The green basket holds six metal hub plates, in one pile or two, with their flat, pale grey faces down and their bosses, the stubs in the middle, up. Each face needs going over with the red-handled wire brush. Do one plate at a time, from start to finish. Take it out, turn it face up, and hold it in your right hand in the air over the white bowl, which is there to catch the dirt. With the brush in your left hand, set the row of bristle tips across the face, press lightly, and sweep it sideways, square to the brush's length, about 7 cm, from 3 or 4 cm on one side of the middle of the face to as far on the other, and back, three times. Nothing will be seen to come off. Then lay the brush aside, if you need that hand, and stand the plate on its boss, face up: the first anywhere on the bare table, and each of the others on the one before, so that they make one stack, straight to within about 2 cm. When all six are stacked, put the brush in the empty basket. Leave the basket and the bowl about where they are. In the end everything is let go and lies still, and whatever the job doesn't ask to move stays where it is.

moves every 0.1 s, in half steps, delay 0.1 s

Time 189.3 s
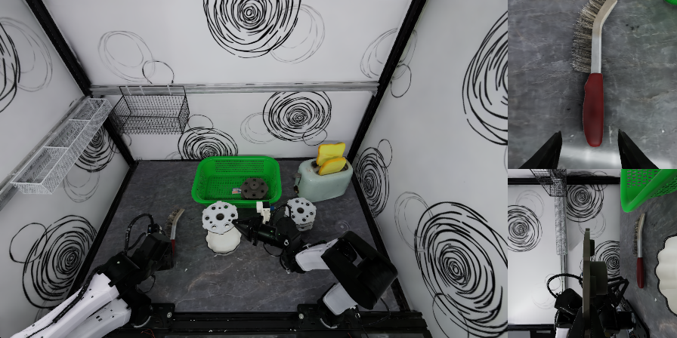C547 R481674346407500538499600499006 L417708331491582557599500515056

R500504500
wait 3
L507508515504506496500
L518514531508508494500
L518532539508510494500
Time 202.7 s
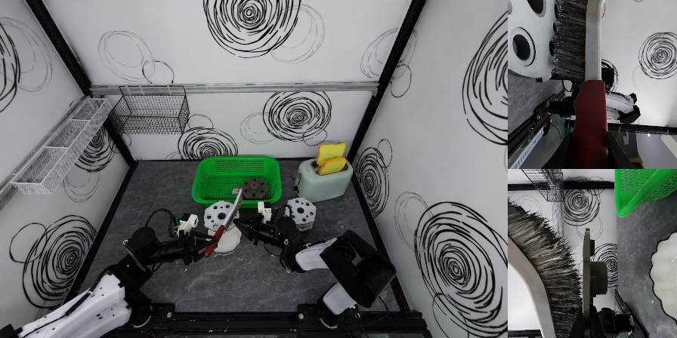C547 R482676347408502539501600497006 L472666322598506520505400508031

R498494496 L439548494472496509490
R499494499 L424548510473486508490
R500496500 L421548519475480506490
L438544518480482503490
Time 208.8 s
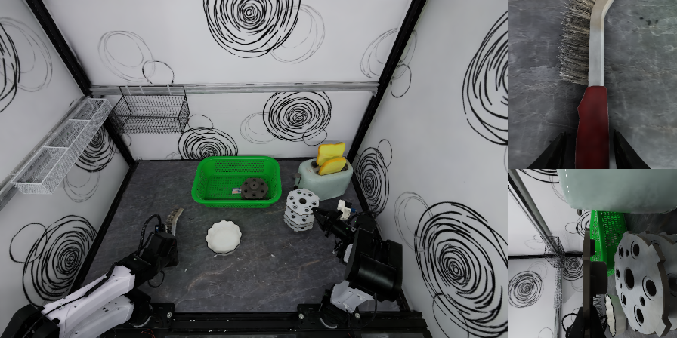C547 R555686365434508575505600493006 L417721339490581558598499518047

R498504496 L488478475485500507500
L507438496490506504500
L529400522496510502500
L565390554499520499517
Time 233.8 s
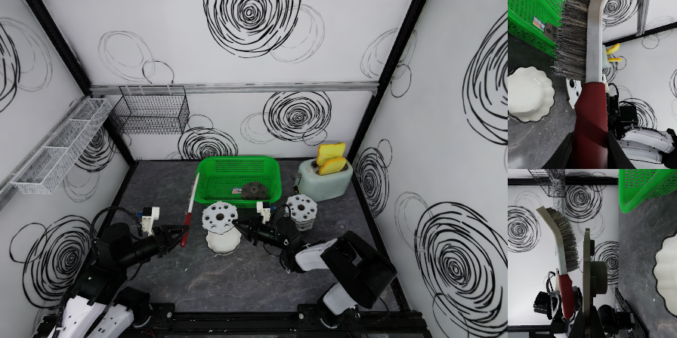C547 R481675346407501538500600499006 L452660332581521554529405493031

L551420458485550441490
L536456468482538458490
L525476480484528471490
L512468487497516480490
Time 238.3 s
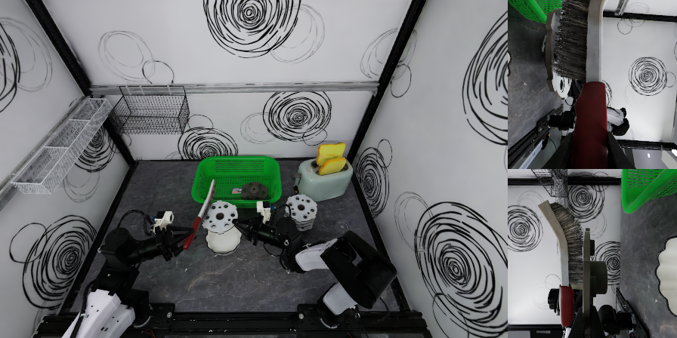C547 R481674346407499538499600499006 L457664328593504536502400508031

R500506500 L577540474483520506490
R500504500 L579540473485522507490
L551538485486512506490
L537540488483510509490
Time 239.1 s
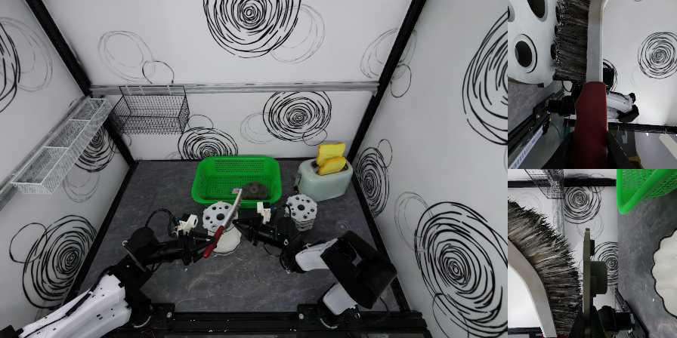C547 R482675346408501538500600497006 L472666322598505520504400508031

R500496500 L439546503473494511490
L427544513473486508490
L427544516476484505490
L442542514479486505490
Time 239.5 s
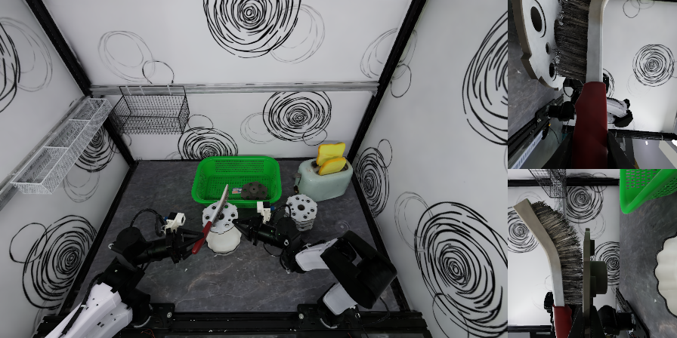C547 R482674346408499538499600499006 L460664327595505531502400509031

R499504499 L458542512480488503490
R499506499 L489540503482496505490
R500506500 L511538500483500503490
R501504501 L542538488485510505490
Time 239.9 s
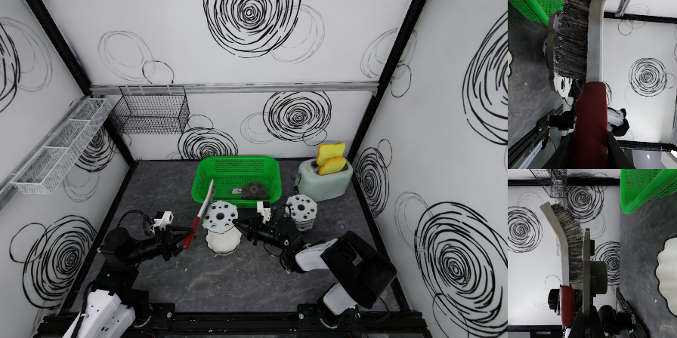C547 R482674346408500538499600499006 L455664330593505538501400509031

R500504500 L566536480487516505490
R500504500 L577538474486522506490
L579538473486522506490
L551534485487512507490
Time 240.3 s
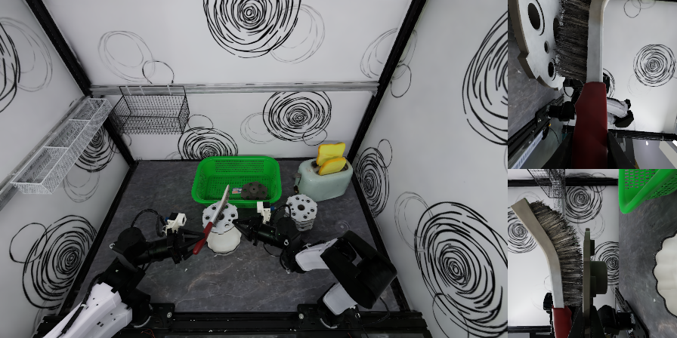C547 R482675346408501538500600498006 L465665325596506526503400509031

L536536485485510507490
R500496500 L529540484482510510490
R500496500 L511542486478508512490
R500496500 L494546486475506512490
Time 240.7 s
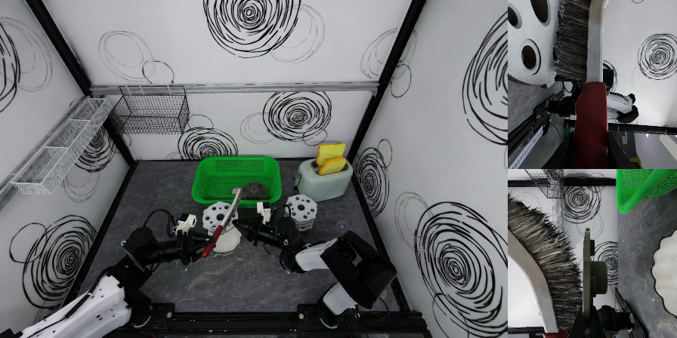C547 R482675346408501538500600497006 L472666322598506520504400509031

R500494500 L462544494473498511490
R500494500 L439546503472492509490
R500496500 L427546516473486508490
L425544517476482505490
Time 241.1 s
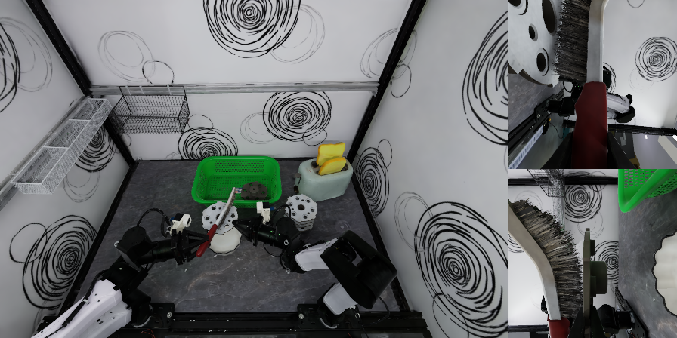C547 R481674346407500538499600499006 L463664325596505528503400509031

L442542514480488503490
R499506501 L458540509483490503490
R499506501 L486536500486498503490
R500506503 L506528494490504504490
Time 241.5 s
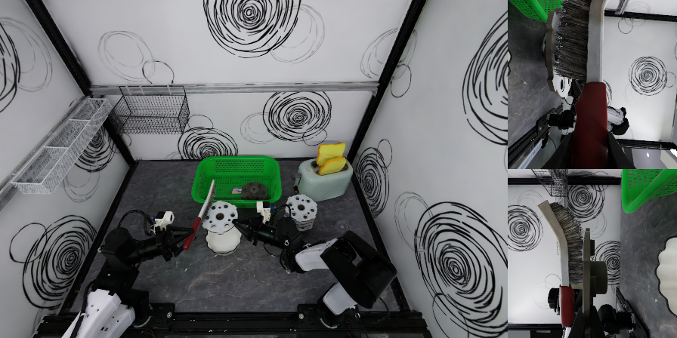C547 R481674346407499538499600500006 L454664329593504537501400509031

R500506503 L515502490493508504490
R500506503 L517474488494508503490
R499506501 L515442490501508501490
R500506503 L514418491510508498490
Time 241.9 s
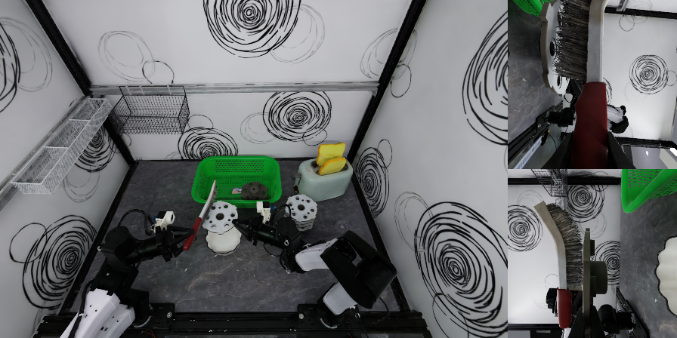C547 R481674346407499538499600499006 L456660328594505533502400509031

R499506501 L511444494507504501490
R500504503 L507480498
R499504501 L504510501494500503490
R500504500 L502518504492500503490
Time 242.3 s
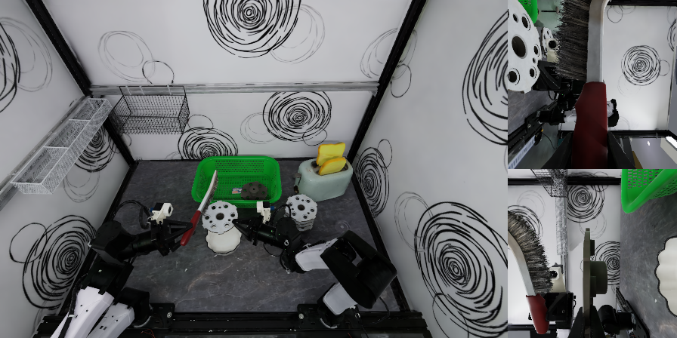C547 R482674346407499538499600499006 L457651326595501532501400503031

R500504500 L503516503494500503490
R501504501 L503514503494500503490
R500504500 L503514503494500503490
L501510501
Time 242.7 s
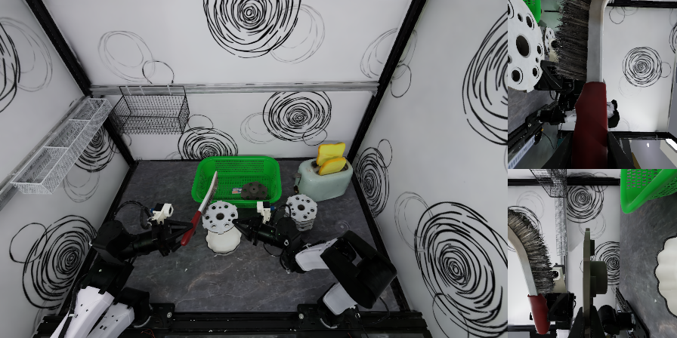C547 R482675346408500538499600499006 L457652327595503532501400505031

L501506501
hold
hold
hold
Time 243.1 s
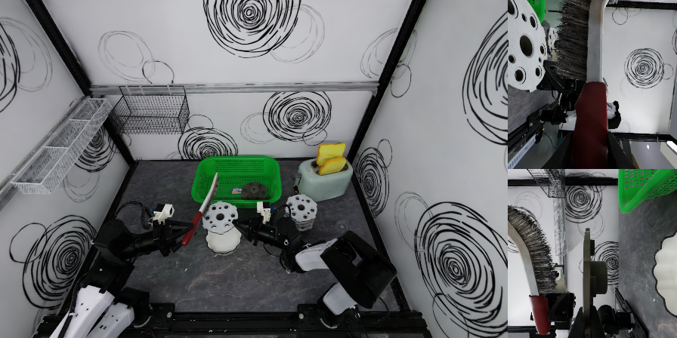C547 R482675346408501538500600498006 L458653327595504532502400506031

hold
L495506487499500501490
L491512475494500503490
L480514469502492510490
L473518474510486515490
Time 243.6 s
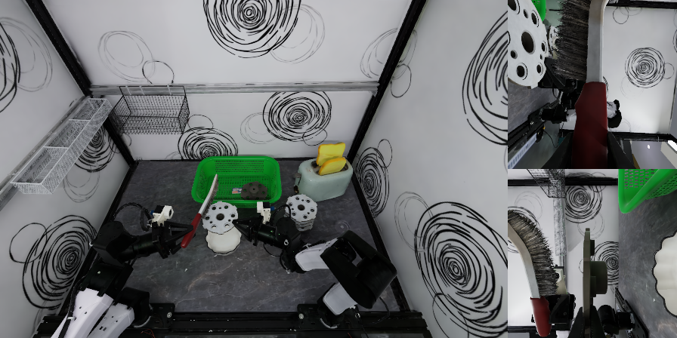C547 R482675346408501538500600498006 L457653324595505532503400505031

L463532506522472529490
L458538535533460540490
R524500501 L452560545531456554490
R548502505500500497495 L443578545527456564490
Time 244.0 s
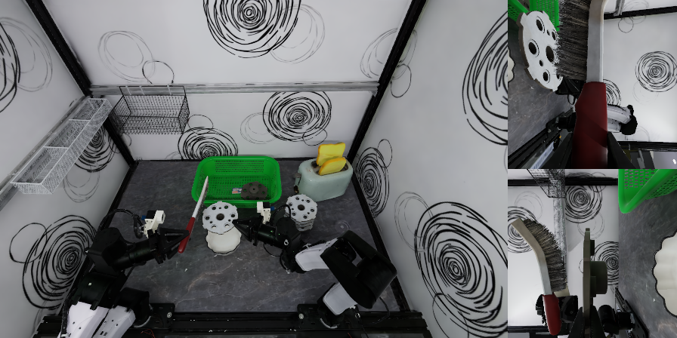C547 R482675346408501538500600498006 L452660327587515548519402496031

R578502508500502497495 L433590535516460570490
R598506505500504497495 L427596527507462573490
R603514499497502494495 L420594520500464575490
R600522496494500494495 L415592516497464575490
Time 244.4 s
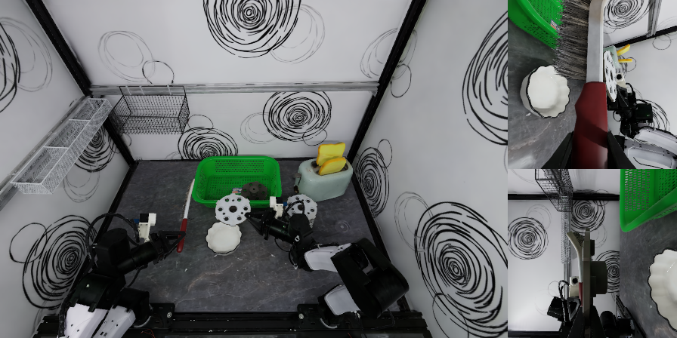C547 R497672352411498546499600501006 L442675332566540564552415499031

R598526496493500493495 L415588513496468574490
R596528495491500495495 L415586513495468575490
R595532494491502495495 L418586516492472575490
R593534495490502496495 L420588517490474577490
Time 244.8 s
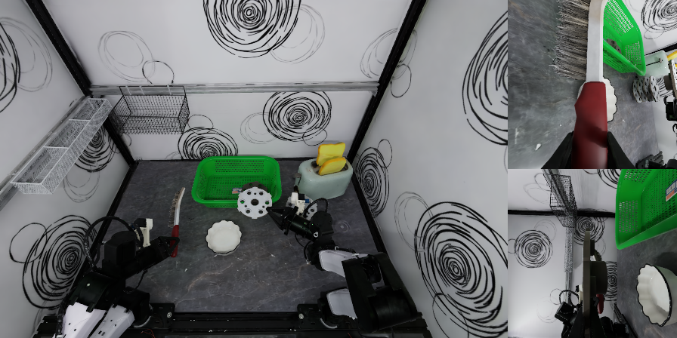C547 R515671357416498554500600503006 L432687333541560569578438508031

R592536497490504496495 L418592519486478578490
R593534498490506496495 L420590517488482579490
R593538501490508496495 L430578521488488577490
R593540504489510497495 L440566525489494572490
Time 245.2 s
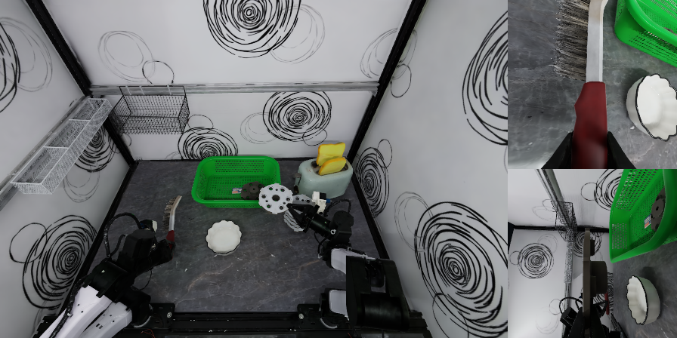C547 R531672360421499562502600503006 L424700335515575564593468516031

R594544509487514499495 L457564534496496554490
R592540513489516500495 L470568537502496535490
R579538512490516499495 L478566529505496518490
R565538507490516502495 L485554522506496508490
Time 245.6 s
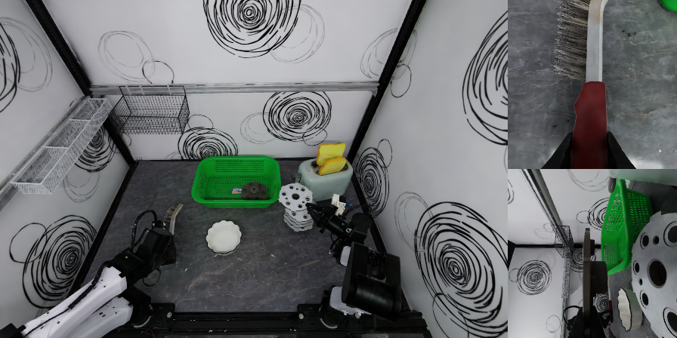C547 R551676364432502573503600500006 L419715337494582556599497515031

R534534499490506502495 L485536516506494506490
R510530493489498506495 L483528506504492504490
R494524492490494504495 L485516505503492503490
R493520490490494504495 L484510502503490503490
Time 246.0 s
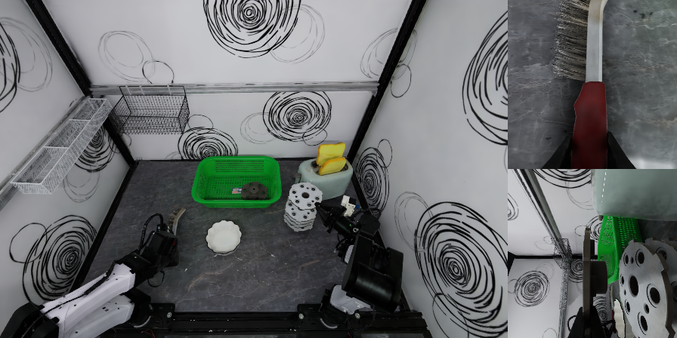C547 R556678365436503577504600499006 L418721338492583556599499514031

R494520492490494504495 L484506502503490503517
R494520492490494504495 L484504499503492503517
R494520492489496506495 L484506496500492503516
R497520494489498506495 L483510492497492503500
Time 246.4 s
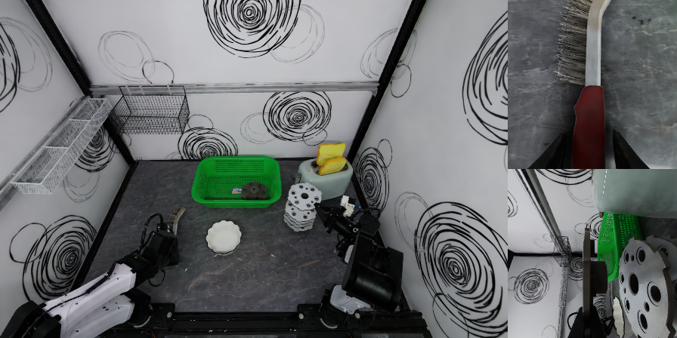C547 R555678364434503575504600499006 L418720340492581558599498515047

R498516496492500506495 L484512488496494504500
R500514497493500504495 L487512488494494503500
R500508497 L490494482492496503500
R498504496 L490478476487498505500
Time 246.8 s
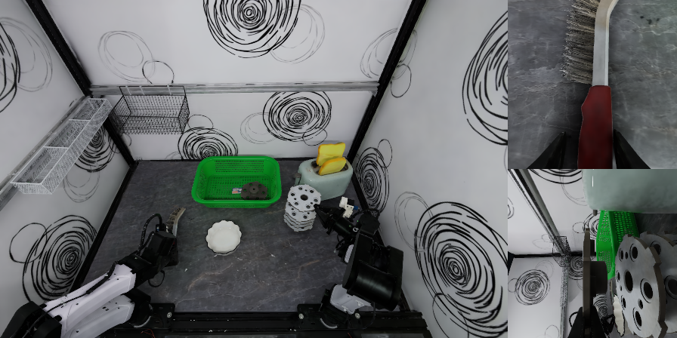C547 R555680364434505575502600496006 L416721339490582557599501517047

R497502497 L511438500490504502500
R497502497 L533404526494510500500
R497502497 L571392562497520497517
L595406577496528496517
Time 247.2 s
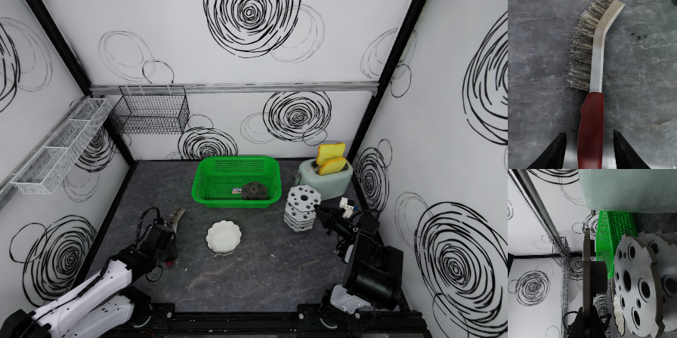C547 R555680364434505575502600495006 L420708344491581558599500516055

L608430581490534499508
L615438582489538497500
L619440584490542496500
L624442585490542496500
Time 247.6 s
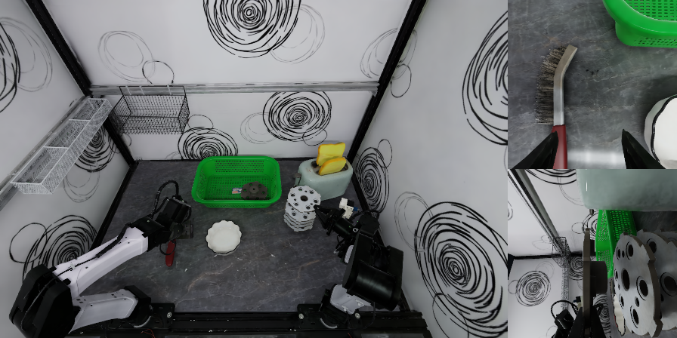C547 R555680364434505575501600494006 L436698359498584554600502501063

L625452583489544495500
L626458582487544496500
L626468582489546497500
L632476582491546497500
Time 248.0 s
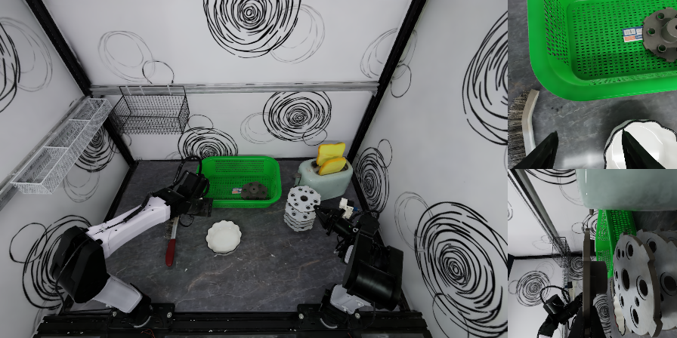C547 R555680364434505575501600494006 L454691376508585551599500484063

L633494580491548497500
L635506579493548499500
L635524576496548499500
L635534573499548499500
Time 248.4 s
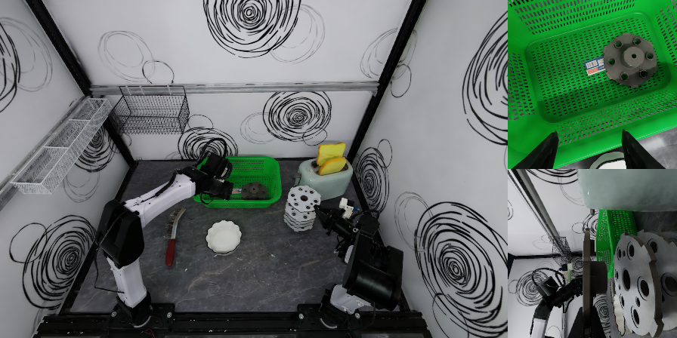C547 R555680364434505575501600495006 L471690390517586549595500468063

L629544565500546500500
L622550561500544500500
L601546547501536499500
L584540536500530497500
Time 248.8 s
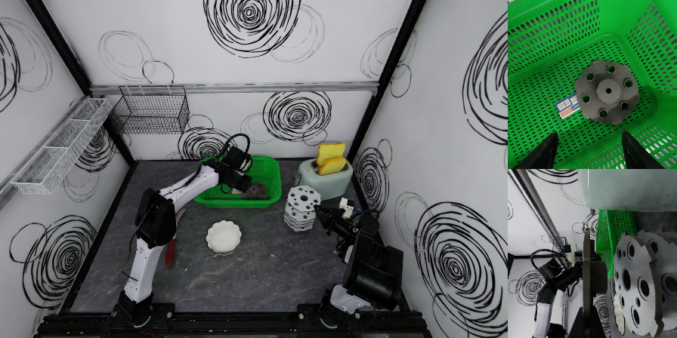C547 R555680364434505575502600495006 L490698406525585547587502450063

L555524514498522496500
L538510501498516496500
L524502490497512497500
L524500490497510497500
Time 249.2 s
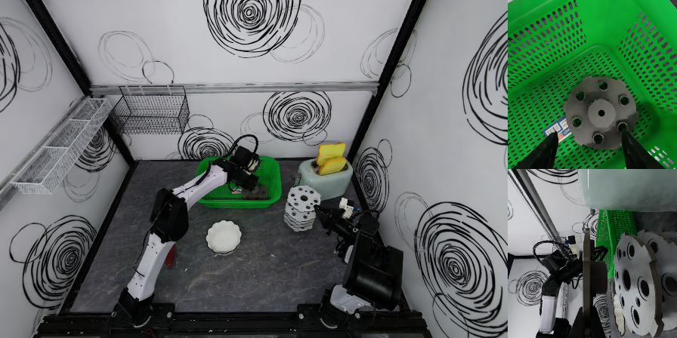C547 R555680364434505575502600495006 L494701409527584546584502446063

L524500490497510497500
L524500490497510497500
L521504492497508497500
L513510493496506499500
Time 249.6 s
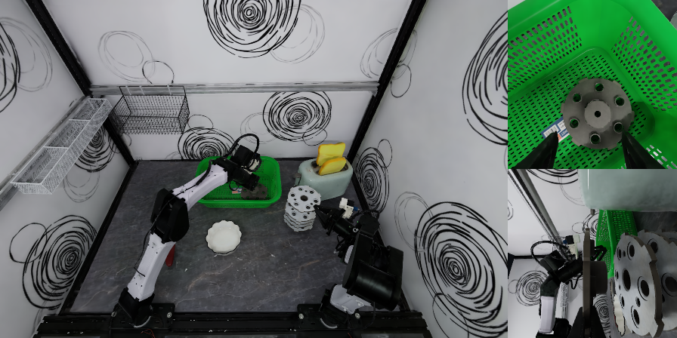C547 R555680364434505575502600495006 L497700408530584545582501443063

L504512496
L499506499
hold
L499496504
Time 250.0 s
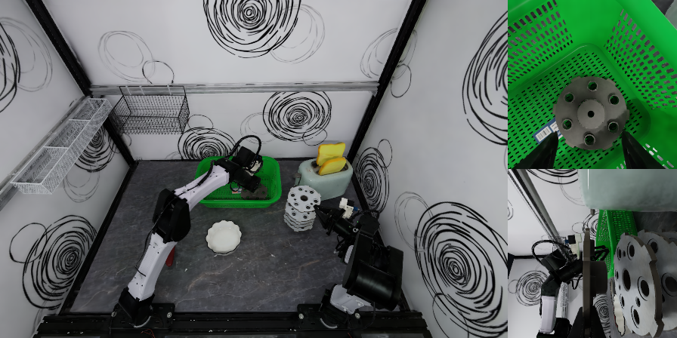C547 R555680364434505575502600495006 L498702407531585543581500441063

L500496503
hold
hold
hold
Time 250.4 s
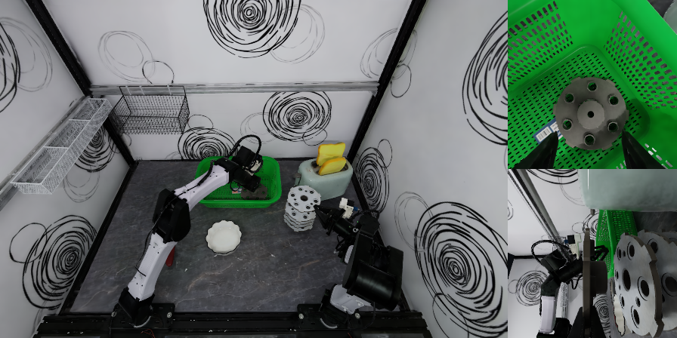C547 R555680364434505575502600495006 L498701407531585543581500441063

R501502499503500497495
R501506499507500496495
R501518499507500496495
R501528499506500497495
R503532497503500500495
R503530497501500501495
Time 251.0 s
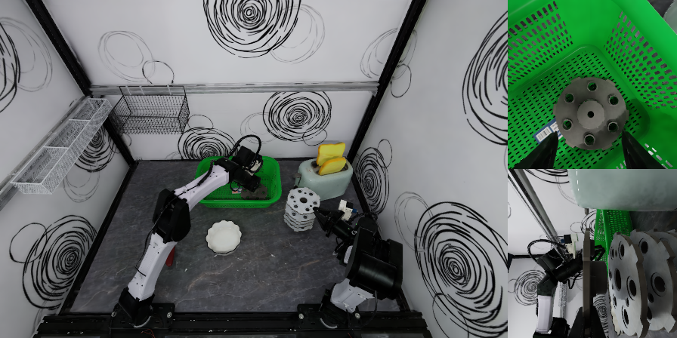C547 R555685364434505575502600495006 L498701407531585543581500441063

R503524497499502504495
R504522496494502506495
R504516496494502506495
R503514497492502506495
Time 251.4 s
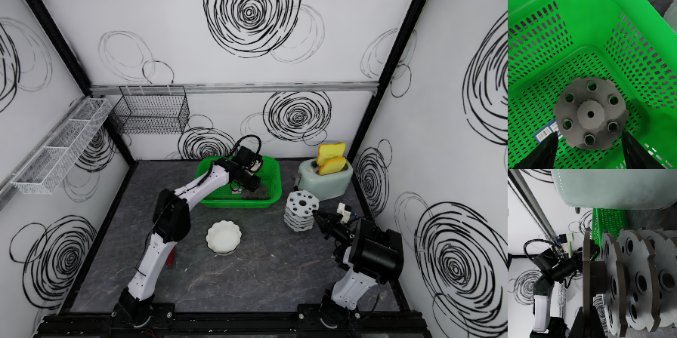C547 R555688363434504575501600496006 L498701407531585543581500441063

R504508498497502503514
R504500498503502500510
R504502498501502501521 L506512508503498497500
R506510500494502503512 L512524517
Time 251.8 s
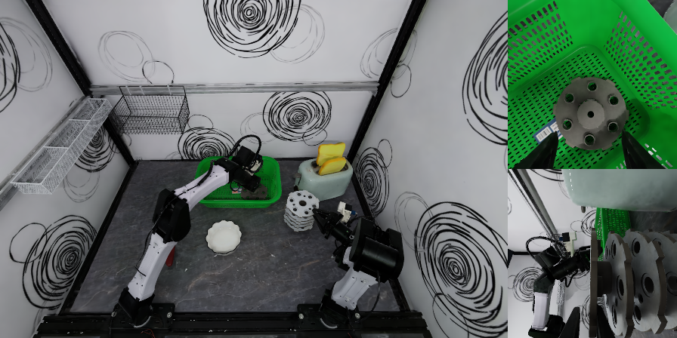C547 R555686363433502575503600501021 L498701407531585543581500441063

R506516500492502506507 L515546519504500496500
R504518501489502506500 L515568519
R504518501489502506500 L512572514
R504520501487502507500 L507570510500498500500
